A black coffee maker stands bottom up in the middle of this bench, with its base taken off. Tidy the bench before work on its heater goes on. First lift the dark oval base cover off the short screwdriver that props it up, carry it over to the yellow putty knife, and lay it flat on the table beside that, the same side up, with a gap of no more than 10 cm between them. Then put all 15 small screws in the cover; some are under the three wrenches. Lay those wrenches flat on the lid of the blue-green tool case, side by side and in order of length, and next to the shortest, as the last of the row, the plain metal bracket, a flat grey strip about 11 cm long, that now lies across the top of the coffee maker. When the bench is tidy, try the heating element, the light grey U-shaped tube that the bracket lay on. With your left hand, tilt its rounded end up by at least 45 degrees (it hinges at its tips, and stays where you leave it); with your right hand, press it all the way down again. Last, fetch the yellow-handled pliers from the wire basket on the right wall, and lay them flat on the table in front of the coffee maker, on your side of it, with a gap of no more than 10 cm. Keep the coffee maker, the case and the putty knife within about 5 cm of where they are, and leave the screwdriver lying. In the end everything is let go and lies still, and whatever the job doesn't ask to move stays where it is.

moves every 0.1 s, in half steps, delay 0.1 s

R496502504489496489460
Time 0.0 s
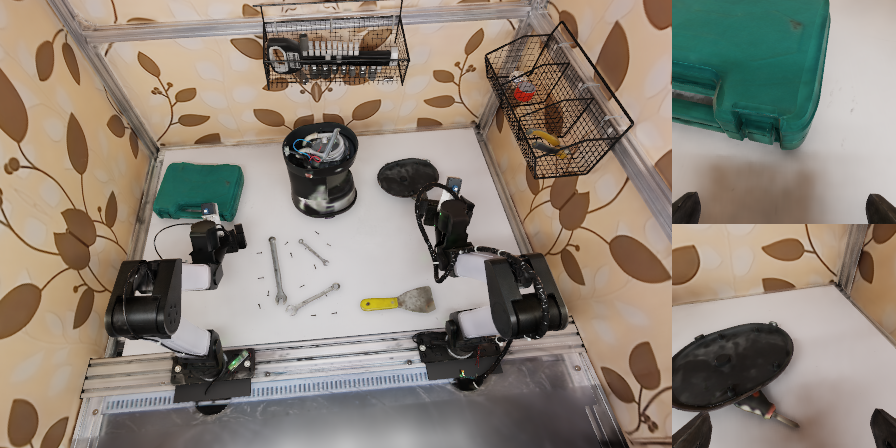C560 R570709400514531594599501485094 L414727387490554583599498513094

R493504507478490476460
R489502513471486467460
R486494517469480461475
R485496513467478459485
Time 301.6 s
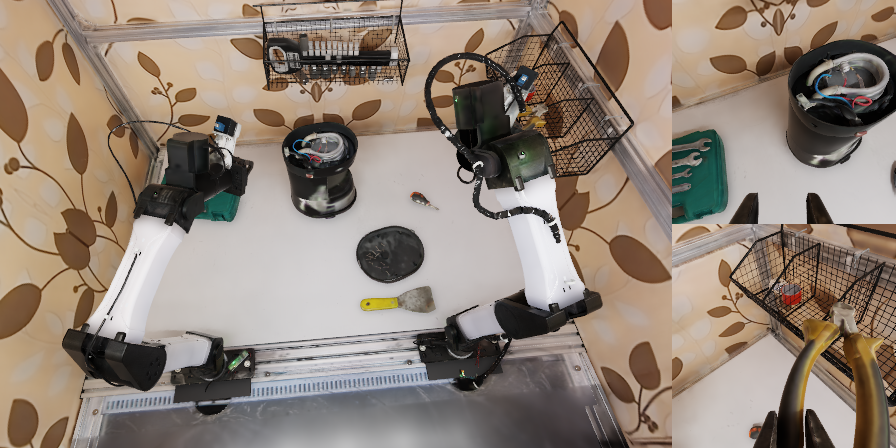C560 R573628385547542577583509444016 L447656386529554579594501465027

R434512478502484500490
R434522476502484500490
R438530476502484500490
R444538475504484500490
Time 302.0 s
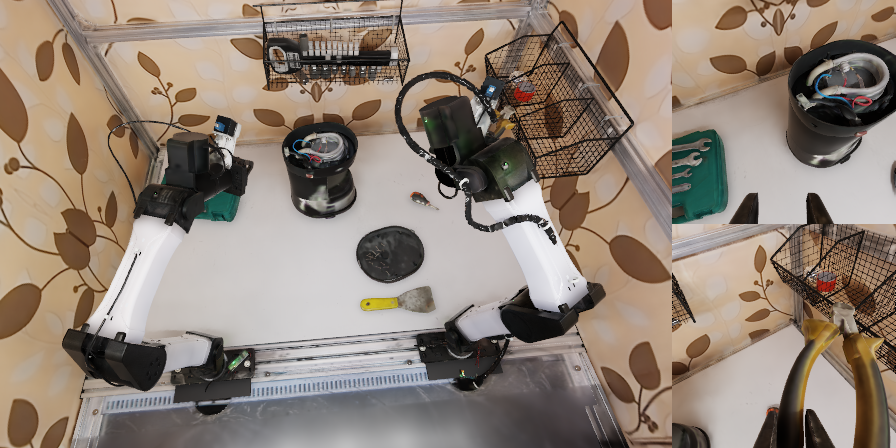C560 R558632382535542584591507458016 L447656386529554579594501465027

R452544476506484501490
R454544480508484503490
R453542482509484507490
R451542486511484507490
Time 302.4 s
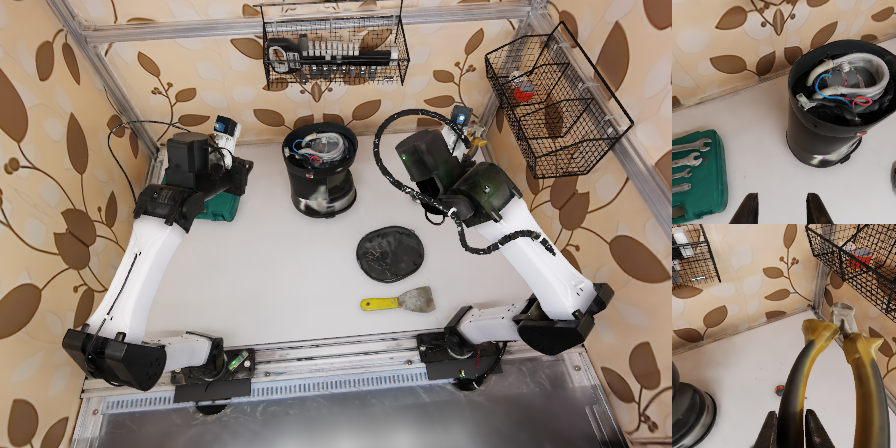C560 R550641377526543586595503469016 L447656386529554579594501465027

R451544488509486507490
R449546487509486507490
R447544487509486509490
R449546487509486509490
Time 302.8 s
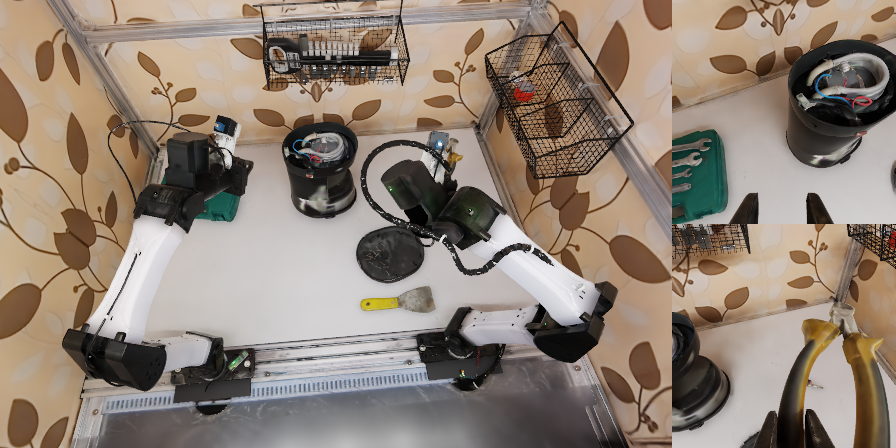C560 R541653373515543589599502483016 L447656386529554579594501465027

R451544486509486509490
R449544485509486511490
R449542485509488511490
R447544487509488511490
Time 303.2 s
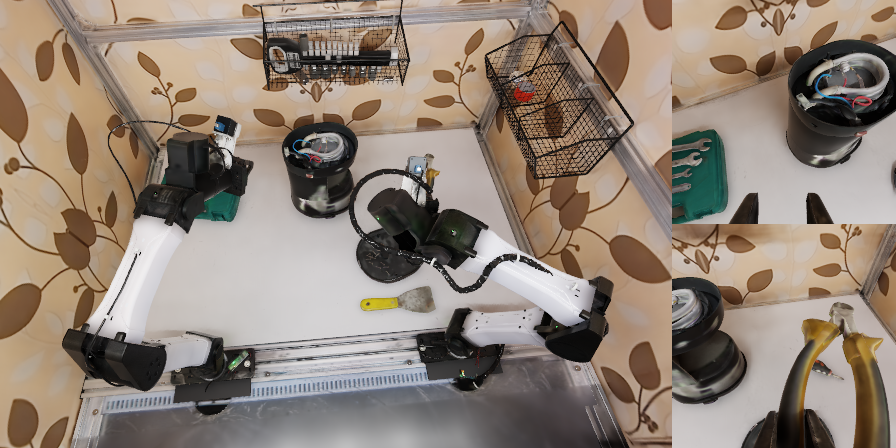C560 R532664369504544590600501495016 L447656386529554579594501465027

R447546487509490511490
R449546487509490511490
R447544485509490511490
R447544487509490511490
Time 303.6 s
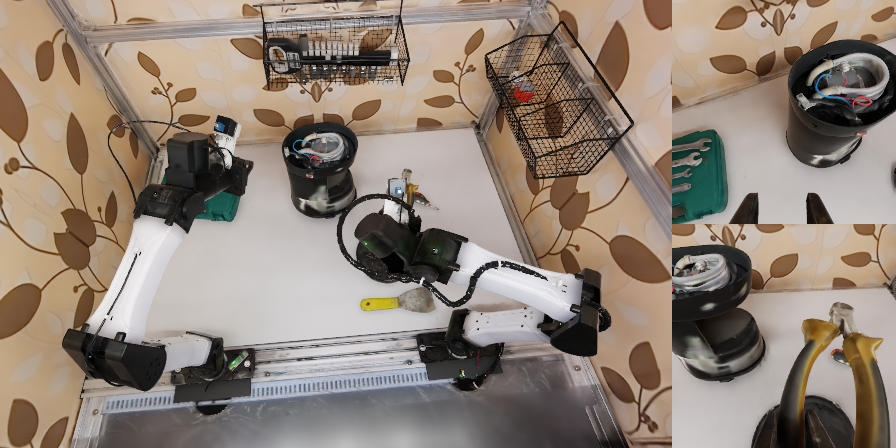C560 R525674366497543590600500503016 L447656386529554579594501465027

R445544487507492511490
R443550489507492511490
R441554487505492508490
R443554487505492508490
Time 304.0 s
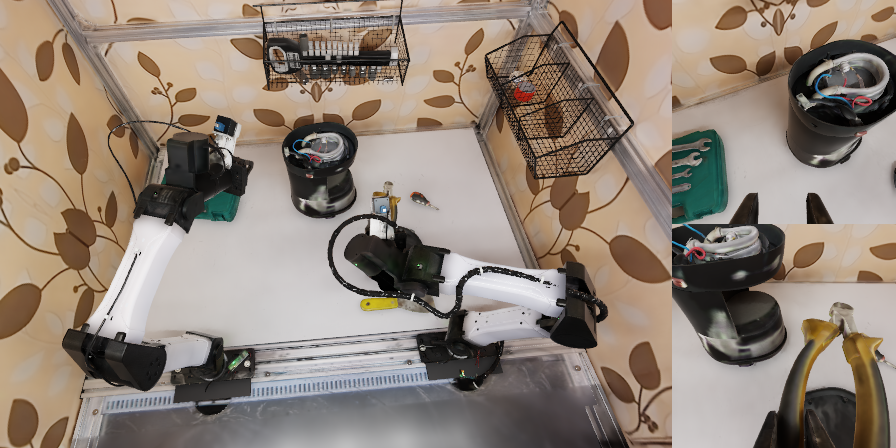C560 R517683363489543590599501512016 L447656386529554579594501465027

R441554487505494510490
R441554487507494511490
R441554487505494510490
R443554485505496510490
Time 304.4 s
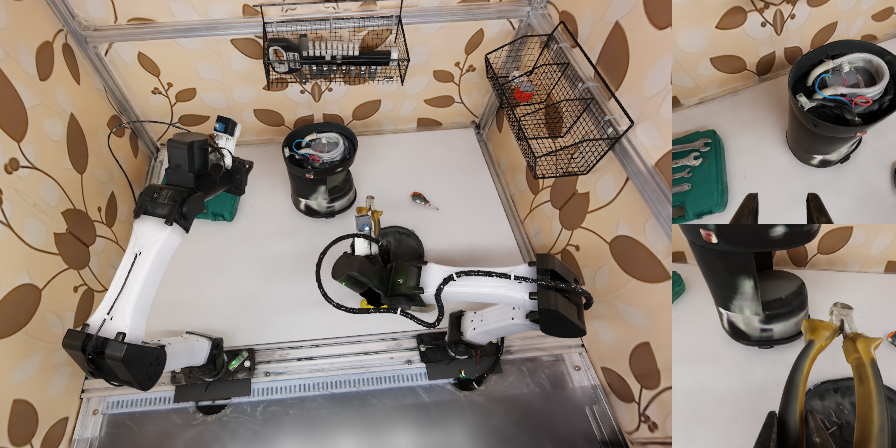C560 R507696358482543588598499521016 L447656386529554579594501465027

R441552487505496512490
R443552485505496512490
R443556485505496510490
R443556485505498510490
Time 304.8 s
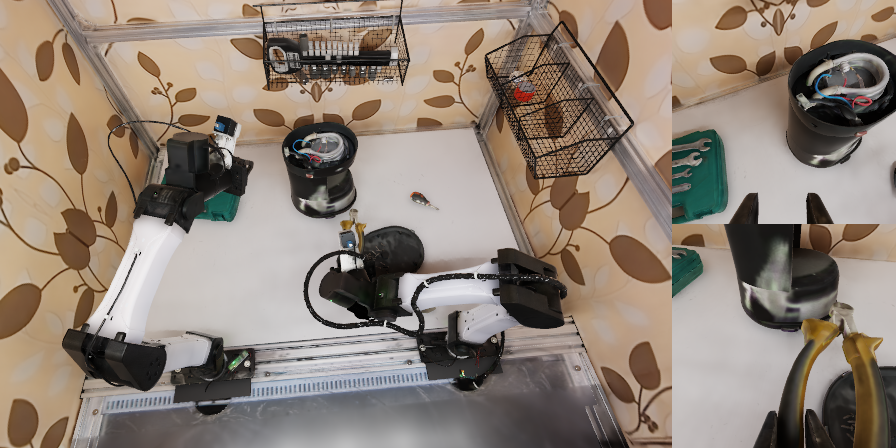C560 R499707355476543587596499526016 L447656386529554579594501465027

R449550487505498510490
R453554490505500510490
R456558494505500512490
R466546497505502510490
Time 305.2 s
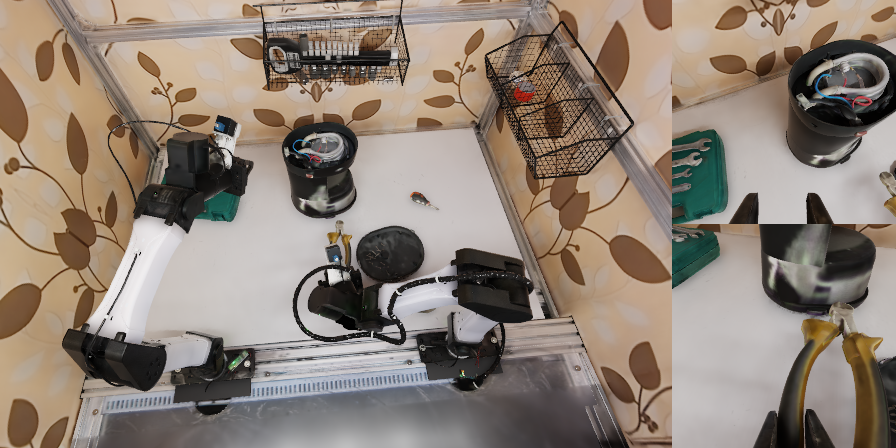C560 R491717352473542586595500530016 L447656386529554579594501465027

R472550500503500510490
R474546502503500510490
R478540502503502508490
R484542503
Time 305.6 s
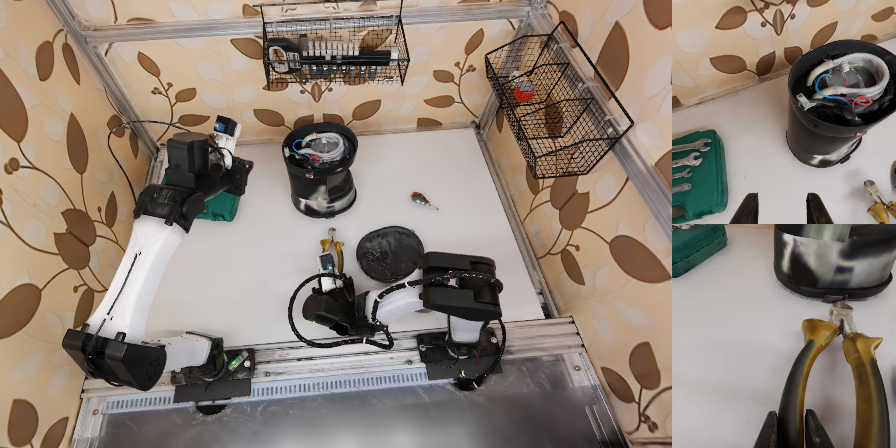C560 R487724352471541586595501531016 L447656386529554579594501465027

R488536505501500506490
R488534505501500506490
R493526505
R495524506
